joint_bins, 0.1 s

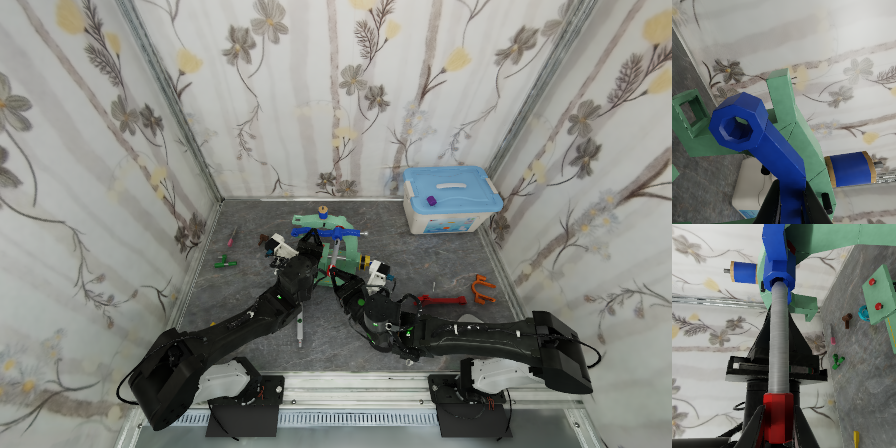R joints 75 79 48 24 40 88, 212 61 281, 82 56 -9, -1 -14 -99, 18. L joints -42 70 37 32 -35 -79, 343 123 276, 99 -12 -2, -1 -23 97, 14. Camera -126 60 897, 63 0 -78, 0 -100 0

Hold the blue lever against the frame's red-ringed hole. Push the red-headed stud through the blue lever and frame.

128 128 128 128 128 128 11 128 128 128 128 128 128 0
